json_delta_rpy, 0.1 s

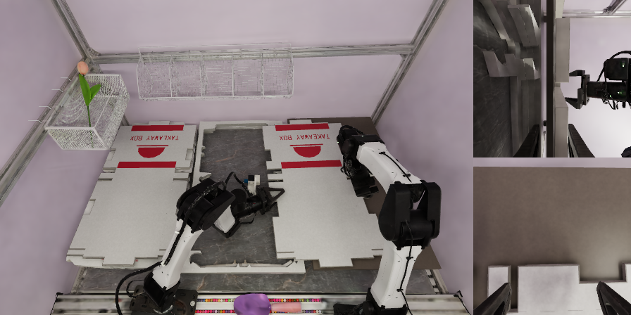R 404 -340 100, 4 -50 -87, -100 -10 1, 88. L 370 -49 55, 46 -89 -2, 1 -1 100, 30. Camera -93 46 876, 60 8 -79, 9 -100 -3

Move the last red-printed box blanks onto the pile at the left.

{"right": {"position": {"x": 0.0, "y": 0.0, "z": -2.0}, "rotation": {"roll": -0.1, "pitch": 0.3, "yaw": 0.1}, "grip": 0.94}, "left": {"position": {"x": -0.7, "y": -0.4, "z": -0.5}, "rotation": {"roll": 0.1, "pitch": 0.2, "yaw": 0.2}, "grip": 0.29}}
